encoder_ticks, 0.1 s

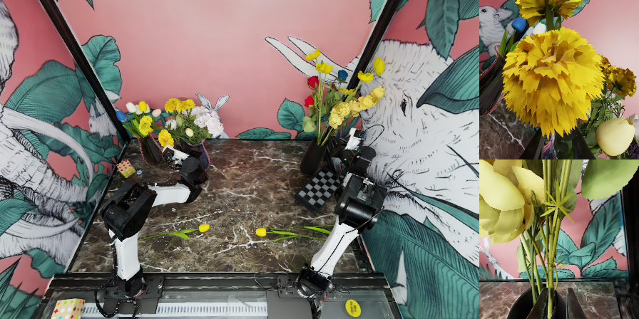R joints -31 120 76 46 -49 25, 541 -483 230, 95 30 1, 28 -87 -40, 17. L joints -32 113 63 67 -65 -28, 472 177 254, 84 54 10, 33 -65 68, 27. Camera -118 -53 882, 63 -2 -77, 0 -100 2
1695,3415,2908,2569,1486,2328,17,1683,3336,2760,2805,1303,1725,27

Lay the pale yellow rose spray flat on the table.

1710,3425,2932,2561,1501,2324,12,1707,3344,2777,2773,1335,1702,26
